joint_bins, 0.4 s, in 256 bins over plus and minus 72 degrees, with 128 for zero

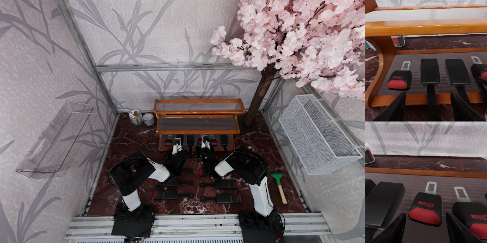R joints 45 123 46 52 35 14, 400 -36 39, 93 13 -33, 14 -99 0, 62. L joints -46 99 30 40 -44 -20, 343 115 82, 93 3 -36, 2 -100 -1, 64. Camera -125 51 905, 63 5 -77, 6 -100 -1

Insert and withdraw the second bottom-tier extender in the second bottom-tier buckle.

128 128 128 128 128 128 4 128 128 128 128 128 128 176
